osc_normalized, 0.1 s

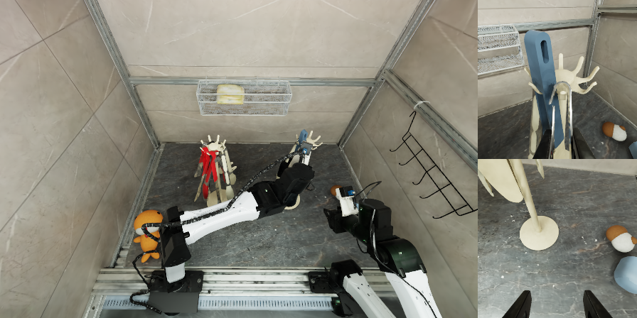R 193 -271 234, 76 13 -64, 18 -98 1, 50. L 307 -139 384, 88 -44 -17, -44 -90 0, 18. Camera -114 72 885, 64 0 -77, 1 -100 1

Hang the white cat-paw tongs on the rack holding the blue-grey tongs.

[0.000, 0.000, 0.000, 0.000, 0.000, 0.000, -0.07, 0.006, -0.005, -0.010, -0.015, -0.027, 0.000, 1.00]
